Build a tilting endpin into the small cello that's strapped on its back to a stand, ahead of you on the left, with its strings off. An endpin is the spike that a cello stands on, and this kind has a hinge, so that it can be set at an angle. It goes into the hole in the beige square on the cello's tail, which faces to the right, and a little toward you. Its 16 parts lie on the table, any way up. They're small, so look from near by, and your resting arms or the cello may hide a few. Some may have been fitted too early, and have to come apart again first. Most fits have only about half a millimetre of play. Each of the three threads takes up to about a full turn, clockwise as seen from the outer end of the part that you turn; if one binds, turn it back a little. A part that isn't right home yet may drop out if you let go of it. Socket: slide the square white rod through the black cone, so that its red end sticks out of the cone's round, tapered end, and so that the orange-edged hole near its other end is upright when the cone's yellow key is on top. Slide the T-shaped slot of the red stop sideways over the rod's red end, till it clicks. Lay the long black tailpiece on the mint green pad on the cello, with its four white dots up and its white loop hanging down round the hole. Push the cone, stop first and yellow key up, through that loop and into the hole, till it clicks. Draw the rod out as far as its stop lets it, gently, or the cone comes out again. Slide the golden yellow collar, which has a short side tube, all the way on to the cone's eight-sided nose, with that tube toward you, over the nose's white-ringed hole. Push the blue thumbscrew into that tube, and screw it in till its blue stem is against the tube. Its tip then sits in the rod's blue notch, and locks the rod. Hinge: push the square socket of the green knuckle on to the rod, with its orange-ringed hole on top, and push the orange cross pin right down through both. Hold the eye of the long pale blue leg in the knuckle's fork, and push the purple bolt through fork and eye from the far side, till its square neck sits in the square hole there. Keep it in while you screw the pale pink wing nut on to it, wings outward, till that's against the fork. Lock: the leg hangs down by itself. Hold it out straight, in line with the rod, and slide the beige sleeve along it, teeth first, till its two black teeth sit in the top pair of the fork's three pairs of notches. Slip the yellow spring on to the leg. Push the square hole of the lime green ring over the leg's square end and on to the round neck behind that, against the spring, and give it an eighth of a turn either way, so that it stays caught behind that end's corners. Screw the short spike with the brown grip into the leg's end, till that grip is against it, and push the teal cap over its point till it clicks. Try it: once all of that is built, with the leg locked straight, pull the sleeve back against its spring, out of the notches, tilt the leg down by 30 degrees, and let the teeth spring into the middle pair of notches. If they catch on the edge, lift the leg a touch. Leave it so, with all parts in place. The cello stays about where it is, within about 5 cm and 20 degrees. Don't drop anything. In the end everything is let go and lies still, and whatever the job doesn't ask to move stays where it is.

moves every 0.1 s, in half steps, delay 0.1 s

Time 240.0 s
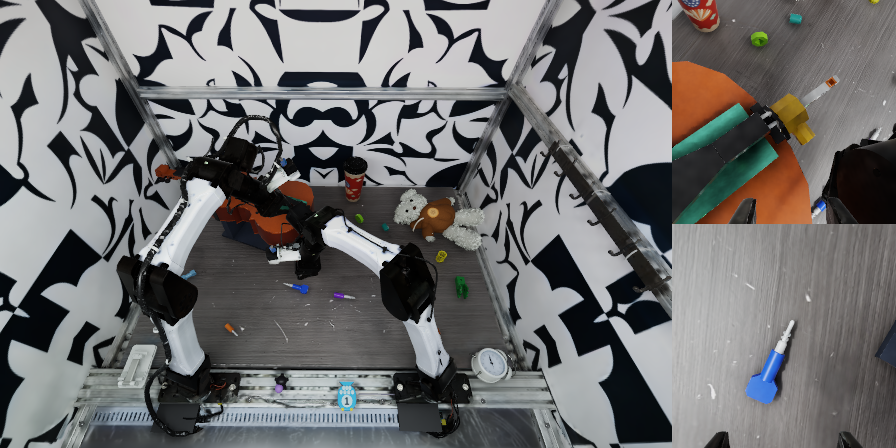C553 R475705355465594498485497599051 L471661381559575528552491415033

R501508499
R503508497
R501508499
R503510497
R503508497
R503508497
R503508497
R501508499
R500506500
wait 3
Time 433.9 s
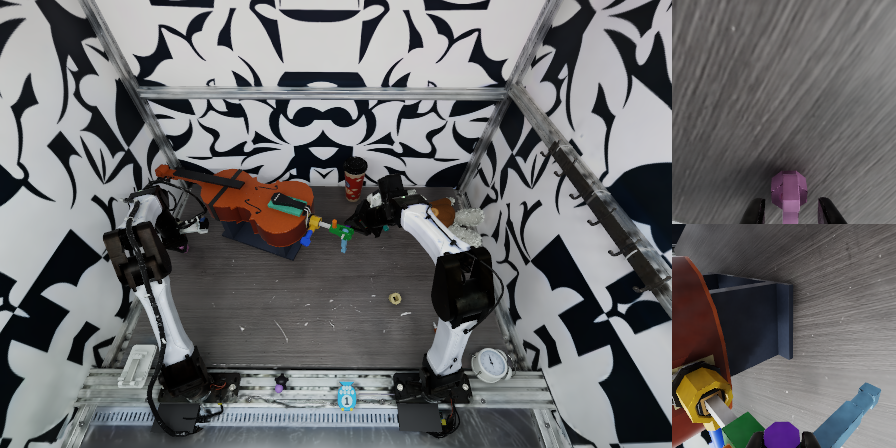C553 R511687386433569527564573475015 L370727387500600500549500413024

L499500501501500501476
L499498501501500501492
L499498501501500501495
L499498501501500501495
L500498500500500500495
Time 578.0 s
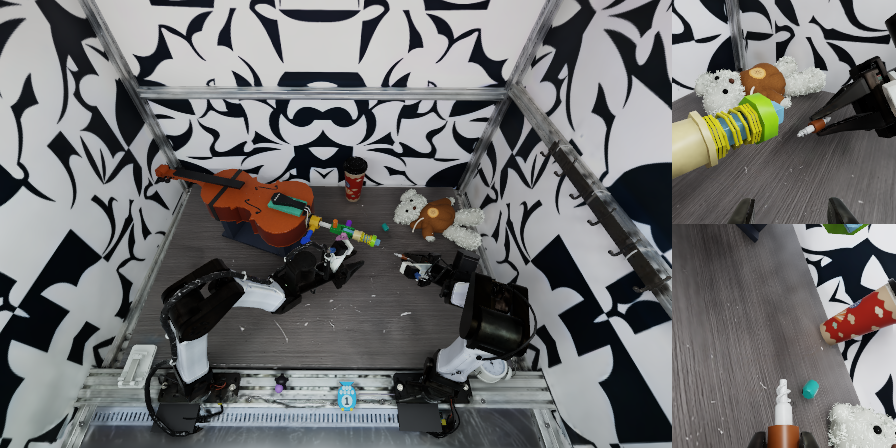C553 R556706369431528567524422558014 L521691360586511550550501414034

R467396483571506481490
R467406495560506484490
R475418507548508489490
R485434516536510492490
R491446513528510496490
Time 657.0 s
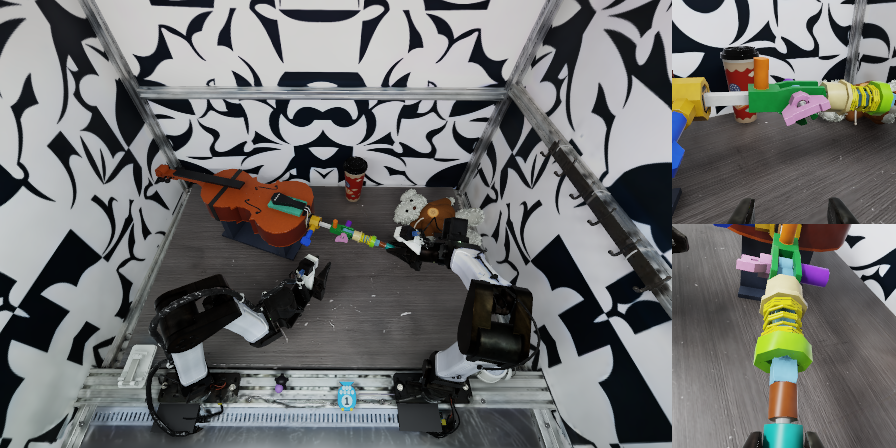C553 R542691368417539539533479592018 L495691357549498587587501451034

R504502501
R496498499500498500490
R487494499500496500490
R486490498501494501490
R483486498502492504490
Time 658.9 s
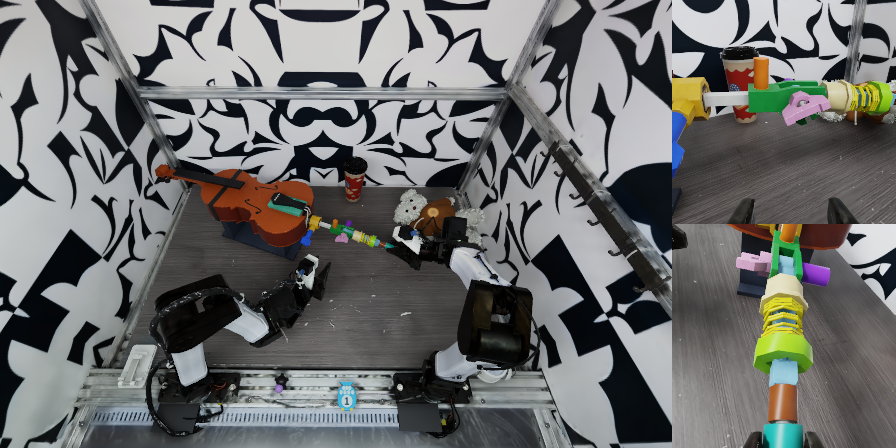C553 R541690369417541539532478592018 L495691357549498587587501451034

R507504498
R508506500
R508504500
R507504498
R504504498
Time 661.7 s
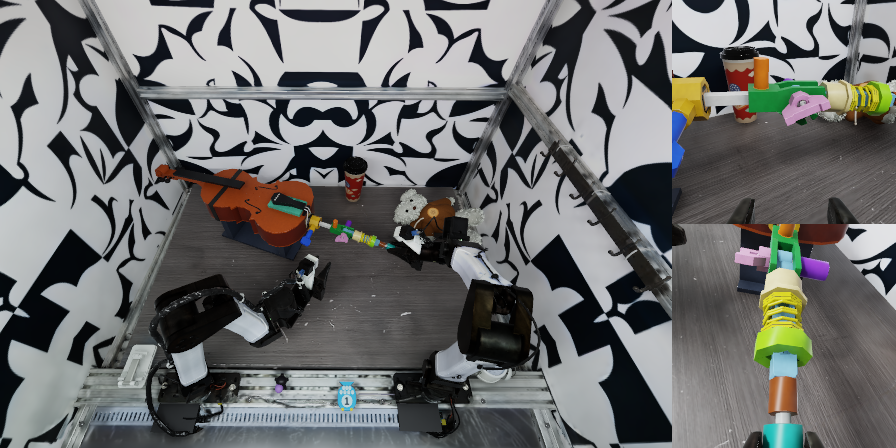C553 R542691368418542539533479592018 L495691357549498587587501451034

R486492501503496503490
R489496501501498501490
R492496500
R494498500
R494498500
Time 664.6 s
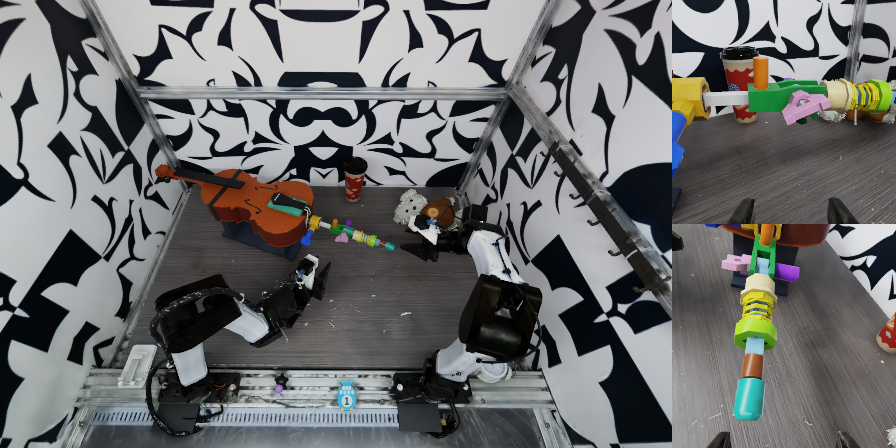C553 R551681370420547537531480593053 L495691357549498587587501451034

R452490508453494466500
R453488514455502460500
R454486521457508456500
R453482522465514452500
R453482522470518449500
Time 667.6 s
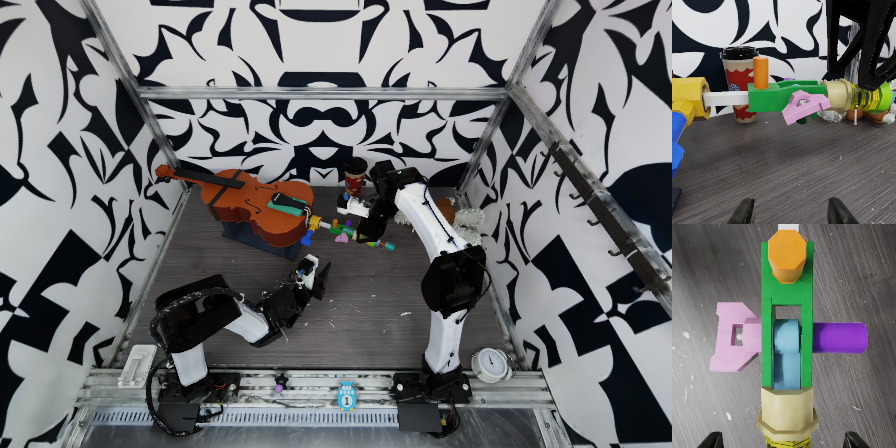C553 R522683375465593509532503595057 L495691357549498587587501451034

R500496503
hold
hold
hold
R496514504
R495526506
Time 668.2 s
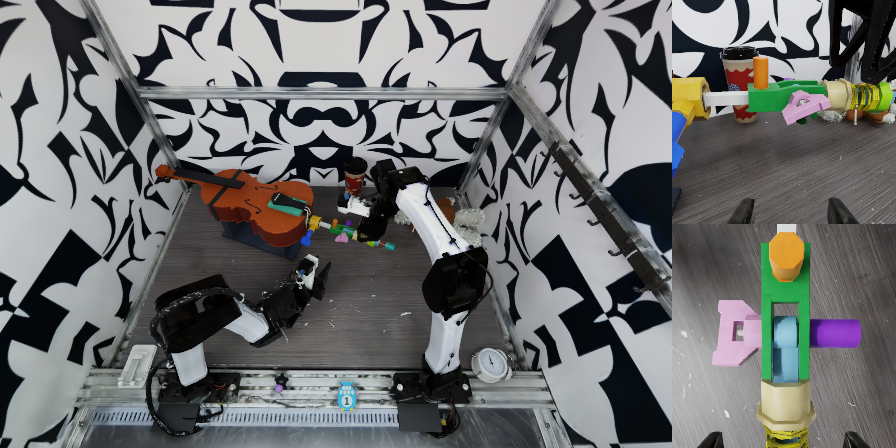C553 R522682375465593511532501595057 L495691357549498587587501451034

R493536505
R497536500
R497530500
R497526500
R499524499
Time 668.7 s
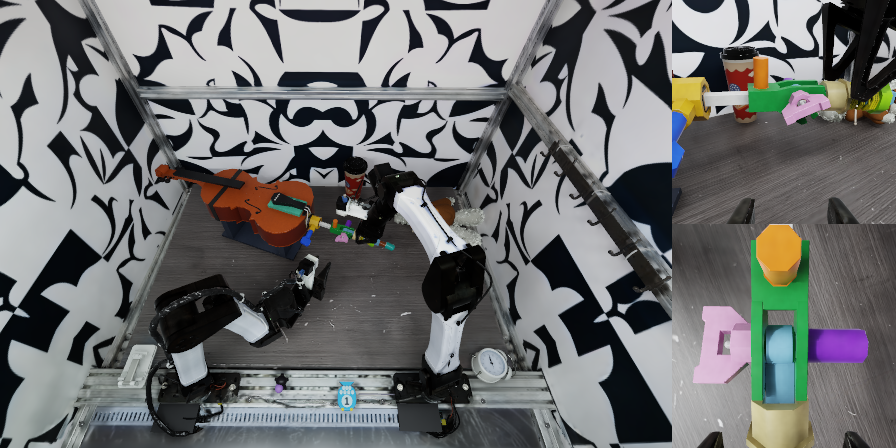C553 R521687376465593511531500595057 L495691357549498587587501451034

R497524497
R497522497
R497522497
R498518496
R501512496
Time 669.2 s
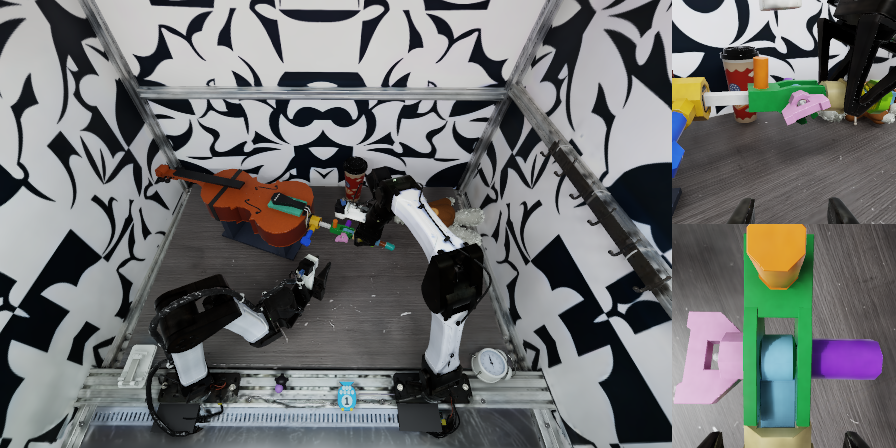C553 R520690376465593511531500595057 L495691357549498587587501451034

R503510494
R503510494
R504508493499502499495
R504508493499502499495
R504506493499502499495
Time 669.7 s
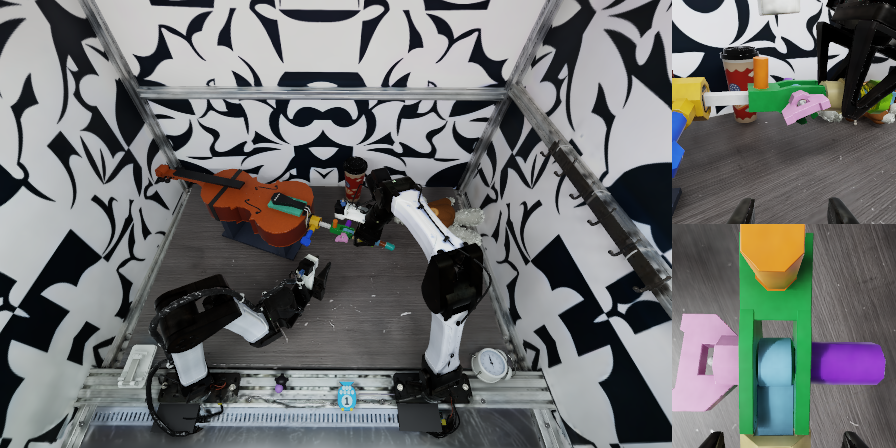C553 R520691376465593512531500595054 L495691357549498587587501451034

R501502496499502499495
R500500500500500500495
R500500500500500500495
R500500500500500500495
R500500500500500500495
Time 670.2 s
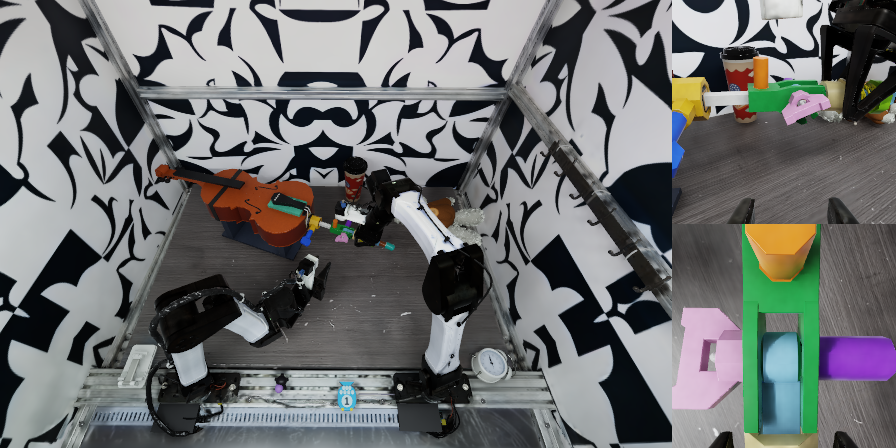C553 R520691376466593511532500595046 L495691357549498587587501451034

R500500500500500500495
R500500500500500500495
R500500500500500500495
R500500500500500500495
R500500500500500500495
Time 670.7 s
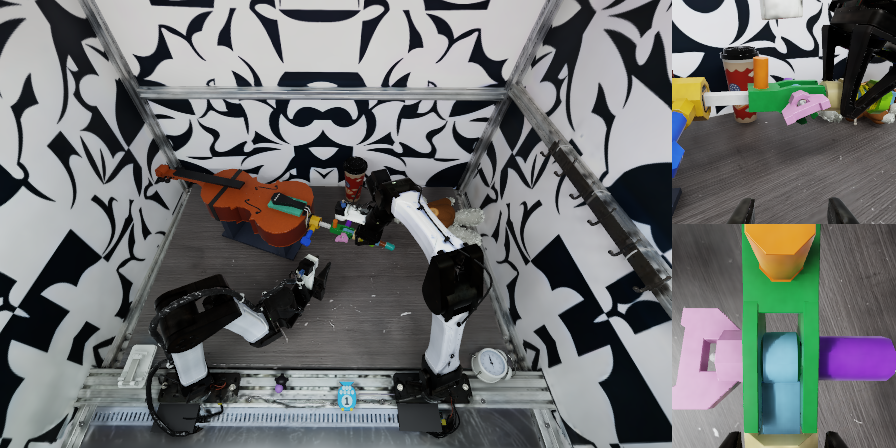C553 R520691376466593511532500595038 L495691357549498587587501451034

R500500500500500500495
R500500500500500500495
R500500500500500500495
R500500500500500500495
R500500500500500500495
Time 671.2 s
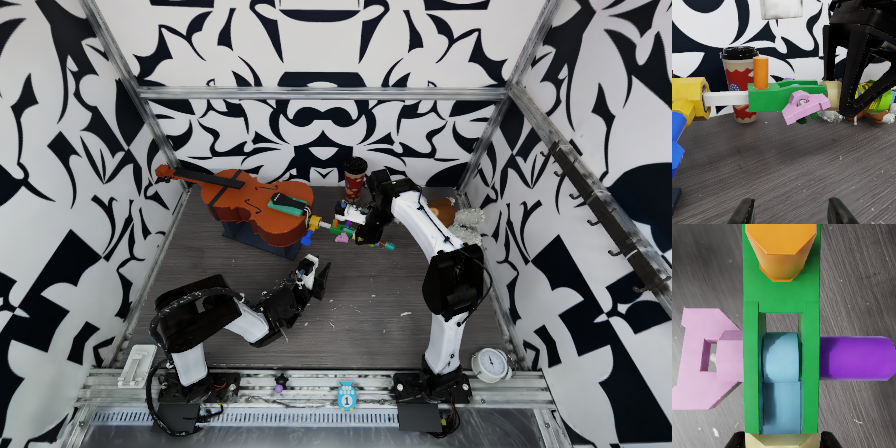C553 R520691376466593511532500595034 L495691357549498587587501451034

R500500500500500500508
hold
hold
hold
R500496500497500492500
R501494499493500483500
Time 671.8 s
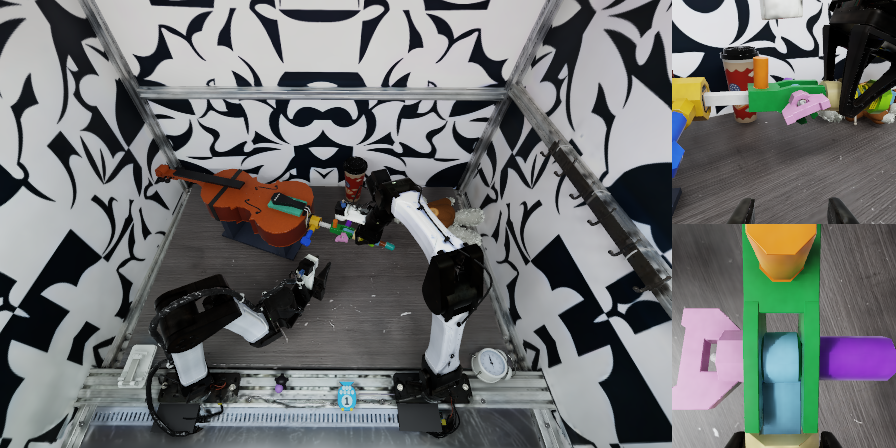C553 R520691376466593511532500595034 L495691357549498587587501451034

R508494500493500483500
R514506499491502486500
R518514498491502492500
R517514499493502493500
R520516496493502493500
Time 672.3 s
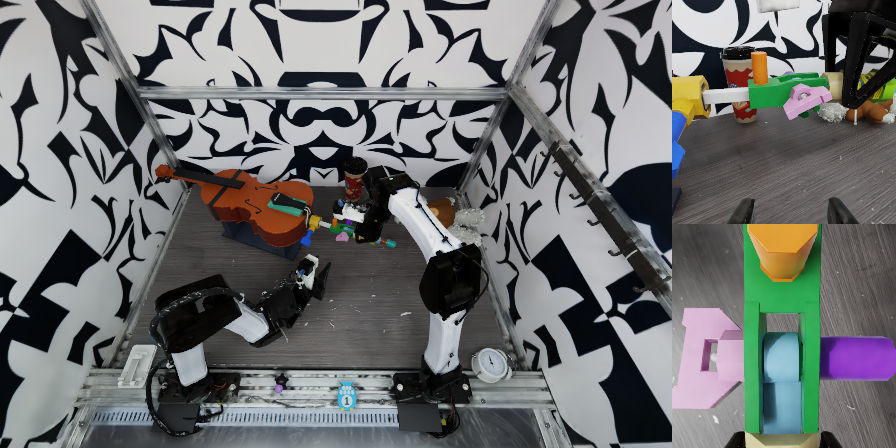C553 R521689375472595512532498595034 L495691357549498587587501451034

R524516495491502492500
R525518493491502492500
R529518489490504491500
R535520488488504489500
R535518488490504491500
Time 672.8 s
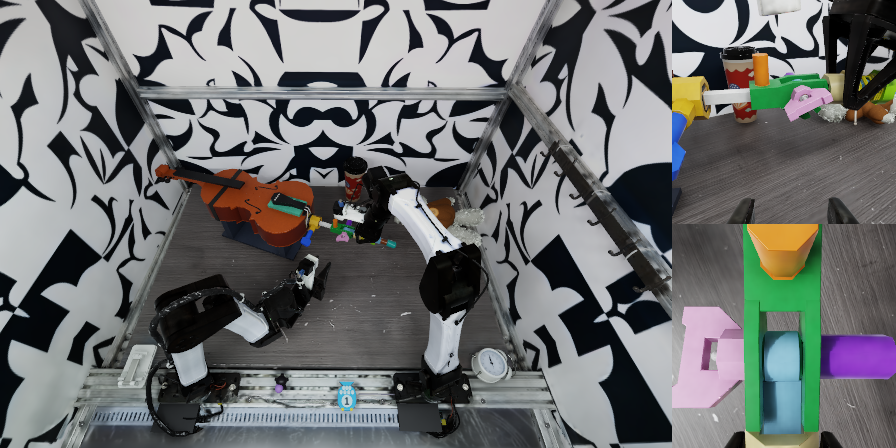C553 R521689375473595511532498595034 L495691357549498587587501451034

R532516488490504491500
R528514490491502492500
R525512490491502492500
R525512490491502492500
R525512490491502492500
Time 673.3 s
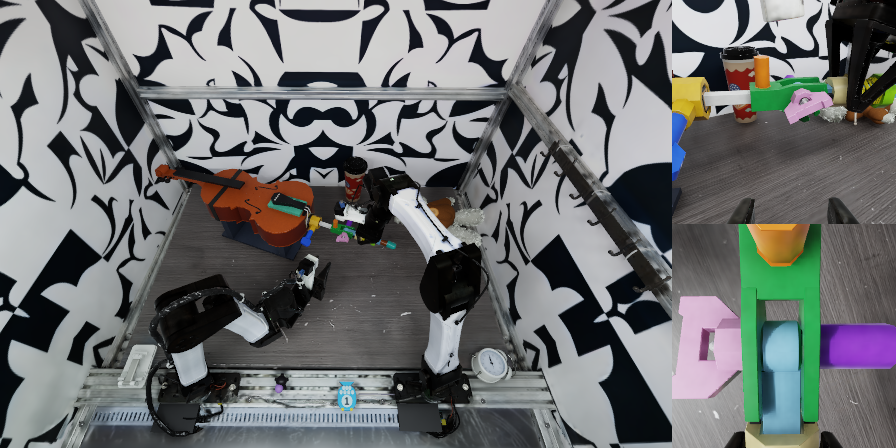C553 R522690375473596510532499595034 L495691357549498587587501451034

R522510490491502495500
R518510492494500495500
R512508495494500495500
R508508497496500496500
R506508497
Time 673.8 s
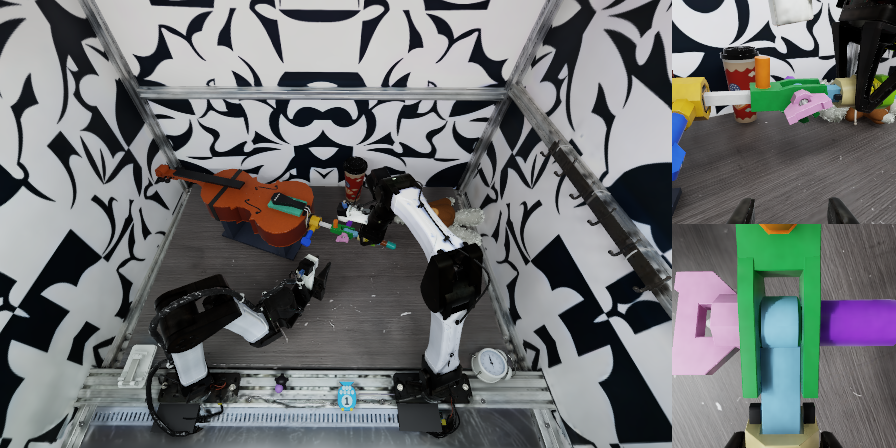C553 R524690374474596509533500594034 L495691357549498587587501451034

R506508497
R506508497
R506508497
R506506497
R506506497
R506506497
R506506497
R506504497
R506508497500502503500
R506512497500502508500
R503516497504502514500
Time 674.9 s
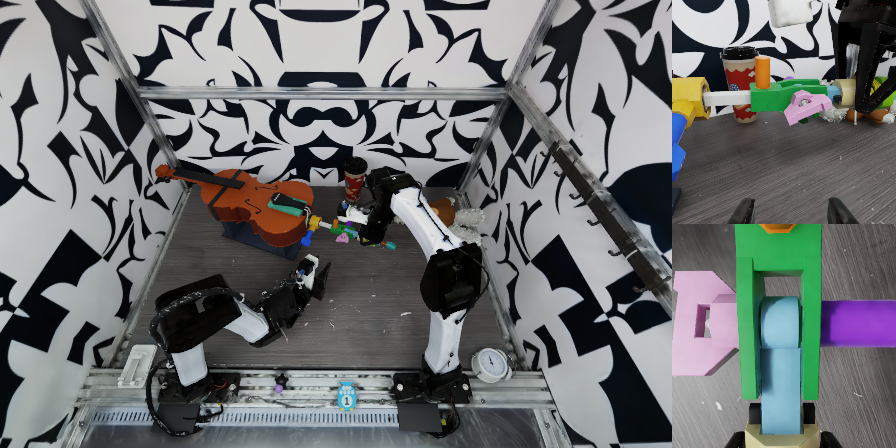C553 R524691374474596508533501595034 L495691357549498587587501451034

R503512497505502518500
R504506498509502519500
R504504498509502519500
R503502500511502521500
R503502500511502521500
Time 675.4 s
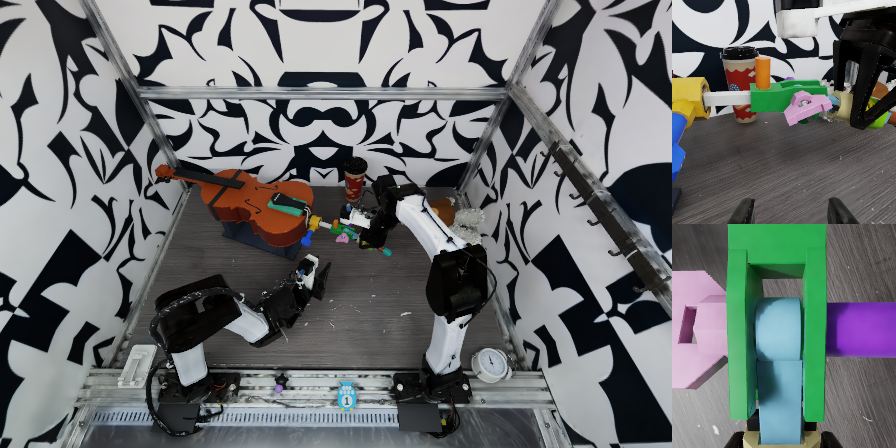C553 R523695374463592510532503595034 L495691357549498587587501451034

R503502500510502522500
R503502500510502522500
R503502500510502522500
R503502500511502521500
R503502500511502521500
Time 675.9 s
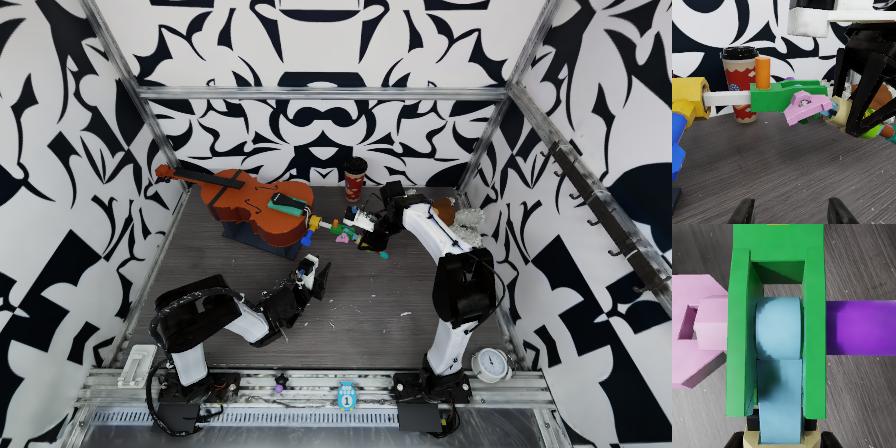C553 R522697375450585514532503595034 L495691357549498587587501451034

R503502500509502519500
R503504500508502521500
R503504500510502522500
R503504500510504522500
R501504501510504522500
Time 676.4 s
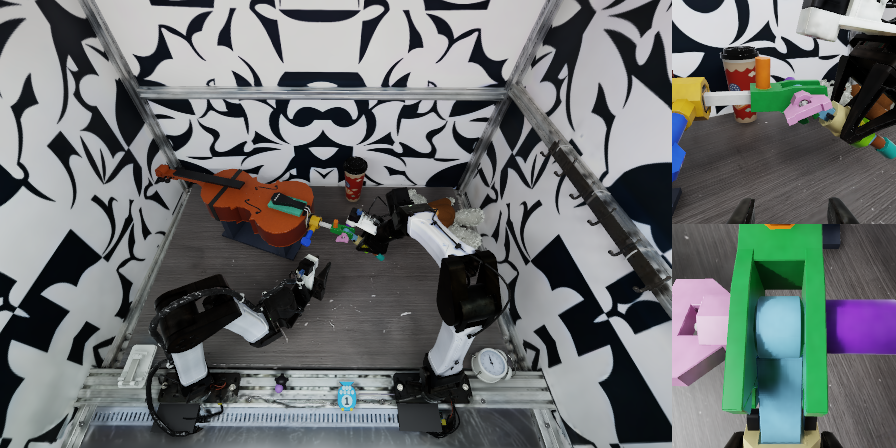C553 R521698375439577518531503595034 L495691357549498587587501451034

R504502498505504515500
R506498497503504508500
R508498497502504504500
R508498497502506504500
R508496497502506504500
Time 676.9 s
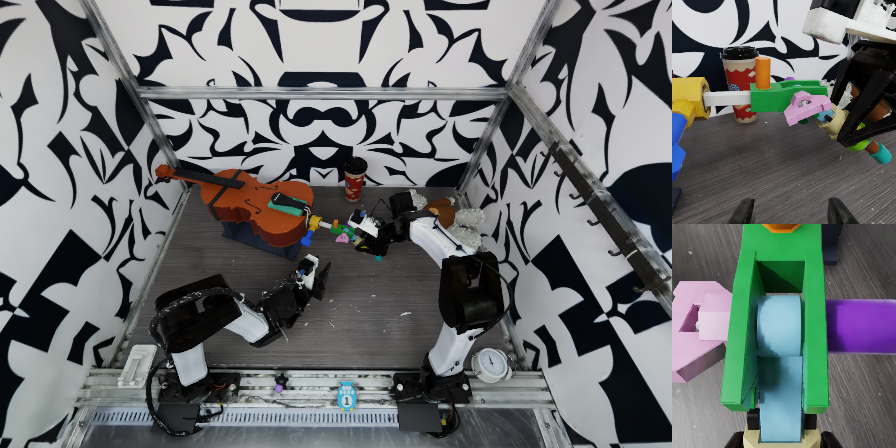C553 R520699376433572520530502595034 L495691357549498587587501451034

R510496495
R510496495
R510496495
R510496495
R510496495
R504496498499502499500
R500496500497500494500
R500494500495500490500
R500494500497500489500
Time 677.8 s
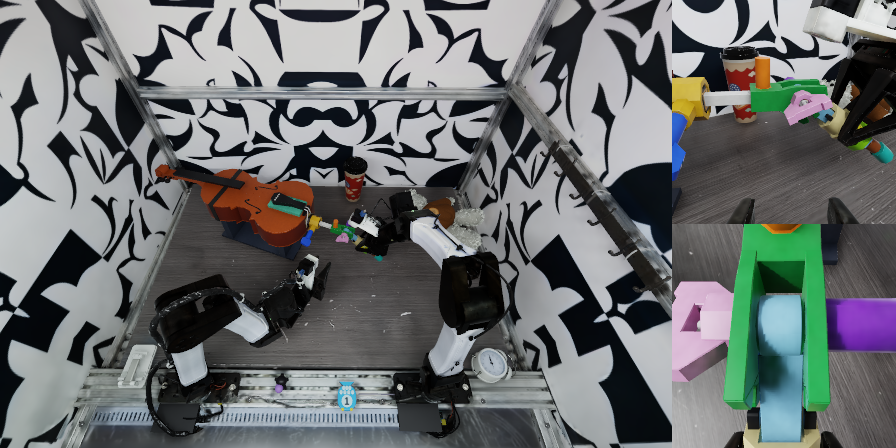C553 R520699376434573519530503595034 L495691357549498587587501451034

R499494501499500489500
R497492503501500490500
R494494503501500493500
R493494505
R490496505
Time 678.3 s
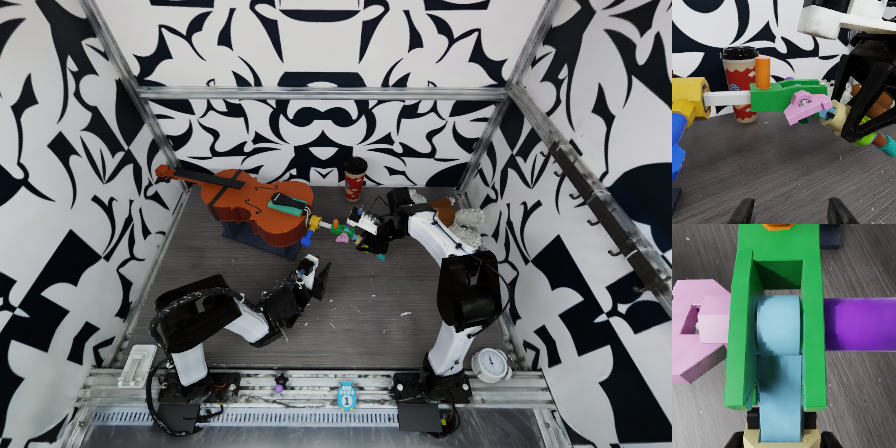C553 R521698375440578517531503595034 L495691357549498587587501451034

R490496505
R490496505
R490496505
R490496505
R490496505
R490496505
R490496505
R490496505
R490496505
R489496506503500503500
R488494505502500504500
R485494505
R485494505
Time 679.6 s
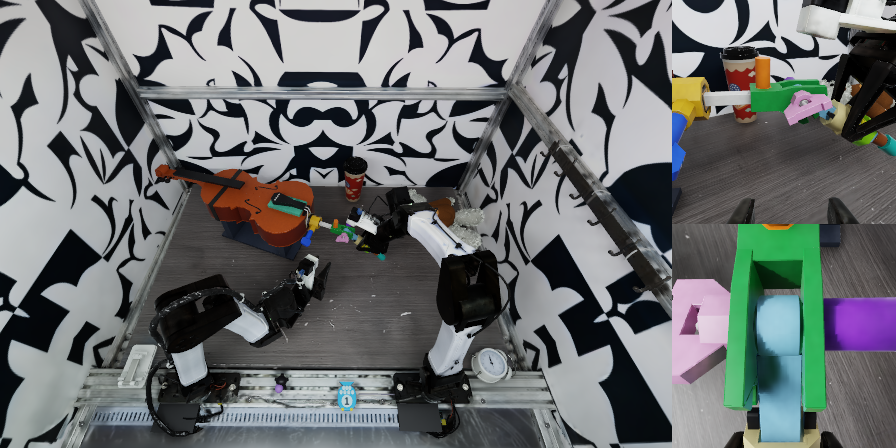C553 R521698375440578517531504595034 L495691357549498587587501451034

R483492507
R483492507
R482490508
R481490509
R479490508504500504500
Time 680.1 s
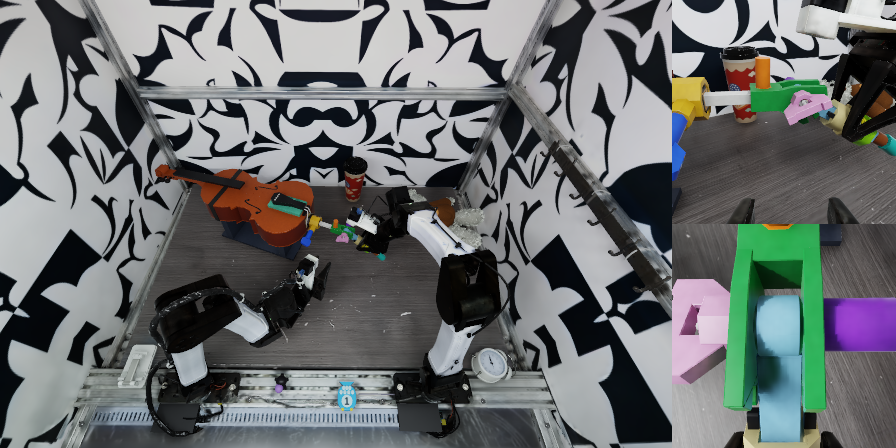C553 R521698375441579516531504595034 L495691357549498587587501451034

R478490510504500504500
R478490510505500507500
R478490510505500507500
R478488510505498507500
R478490510505498507500
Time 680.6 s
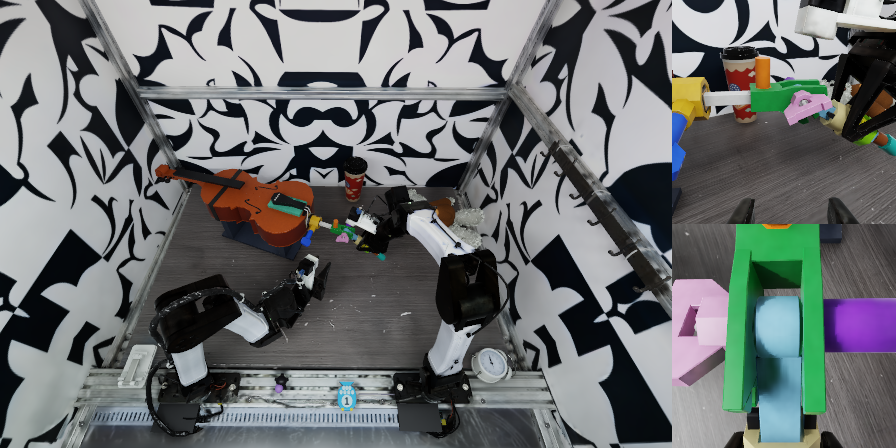C553 R521698375441580516531505595034 L495691357549498587587501451034

R481488509505500507500
R482488511507500507500
R486490509506498505500
R486490509506498505500
R488490508507496507500
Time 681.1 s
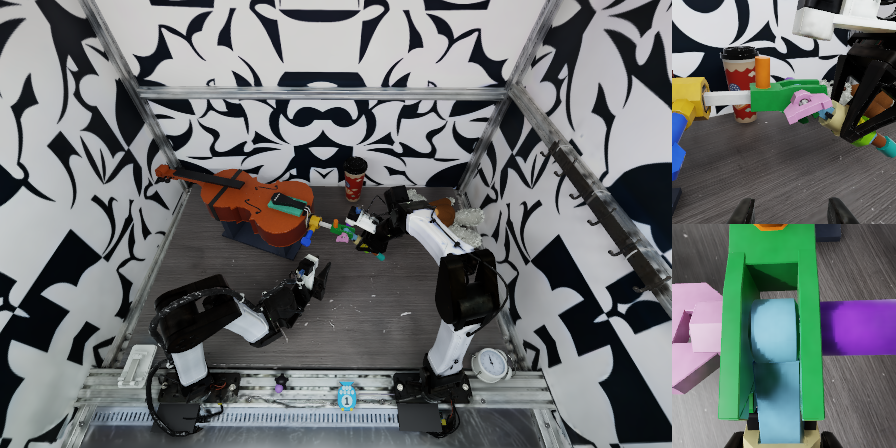C553 R521698375442580515533506594034 L495691357549498587587501451034

R488490508506496505500
R489490506506498505500
R490492505506498505500
R493492505504498504500
R496494502
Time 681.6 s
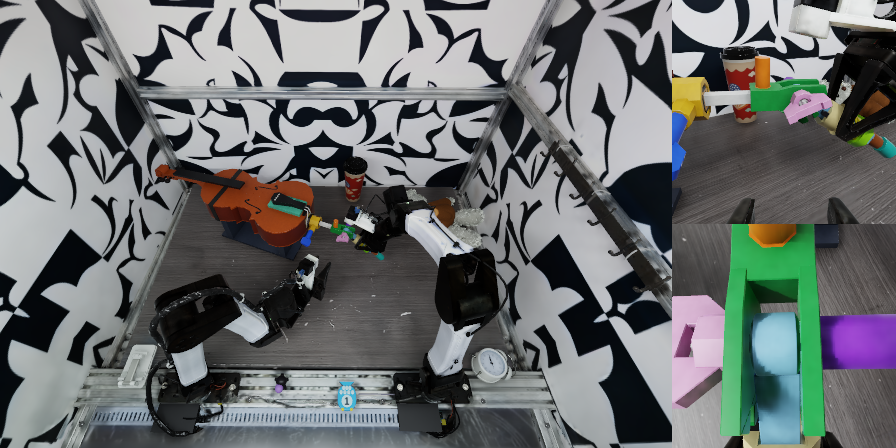C553 R520698376441579517532504595034 L495691357549498587587501451034

R497496500
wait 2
R503496500
R506496500
R506494500
R506494500
R501492499
R499492499
R497492497
R497492500
R499492501
R496490502
R496490502
R494490503
R496490502
R496490502
R496490502
R496490502
R496490502
R496492502
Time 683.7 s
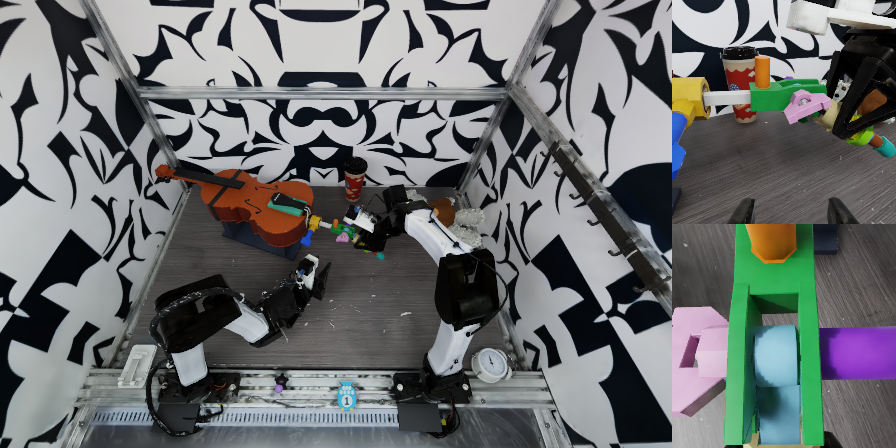C553 R519697376440578517532504595034 L495691357549498587587501451034

R497494503
R497496503
R497496503
R497496503
R497496503
